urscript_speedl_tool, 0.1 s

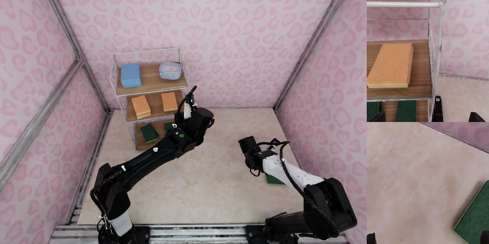R 387 782 429, 60 65 47, 59 4 -81, 92. L 14 560 525, -12 30 95, 99 -2 13, 74. Camera 894, -1 77 64, 100 1 0

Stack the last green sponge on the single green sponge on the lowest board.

speedl(in_tool([-0.009, 0.041, 0.008, -0.20, -0.02, 0.20]), a=5) # right
rq_move(0) # right
speedl(in_tool([-0.101, 0.040, 0.029, 0.06, 0.03, -0.02]), a=5) # left
rq_move(59) # left
